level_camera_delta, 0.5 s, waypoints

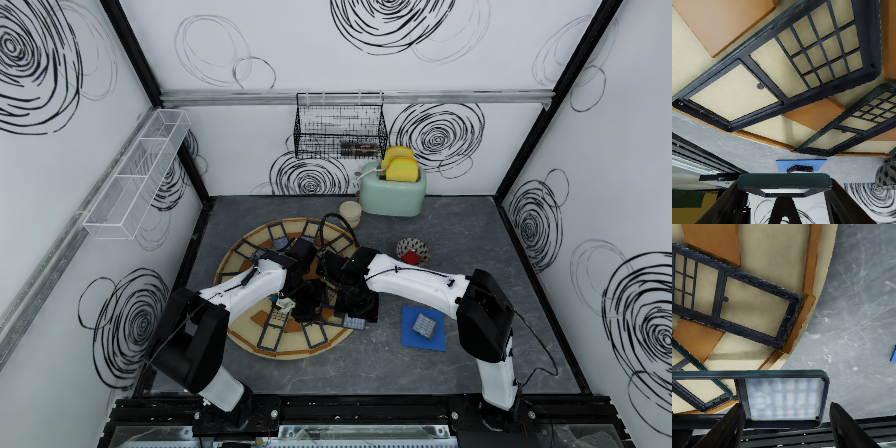R 49 788 337, 0 100 -1, 99 0 -17, 62. L -38 795 352, 46 88 -8, 17 0 99, 54. Camera 885, 0 77 64, 100 0 0

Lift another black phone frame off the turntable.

R507482499500500500501 L500500499500499500489
